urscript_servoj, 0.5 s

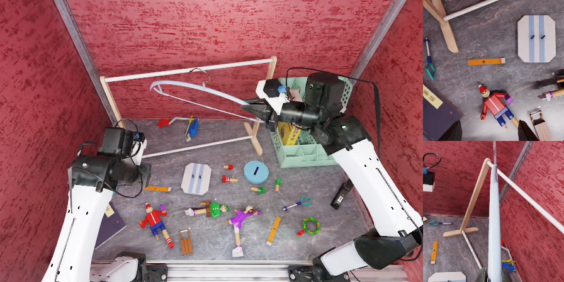R joints 24 88 107 -33 -41 -32, 338 -32 487, 42 89 -18, 86 -32 39, 10. L joints -6 64 84 -81 0 2, 234 280 293, 48 -6 -88, -14 -99 -1, 50. Camera -119 73 890, 63 -1 -77, 0 -100 2
servoj([0.4248, 1.5304, 1.8753, -0.5730, -0.7104, -0.5590]) # right
rq_move(226) # right
servoj([-0.0991, 1.1238, 1.4598, -1.4052, 0.0024, 0.0349]) # left
rq_move(114) # left

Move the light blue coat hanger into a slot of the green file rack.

servoj([0.2620, 1.3029, 1.7592, -0.6392, -0.6376, -0.6060]) # right
rq_move(255) # right
rq_move(115) # left
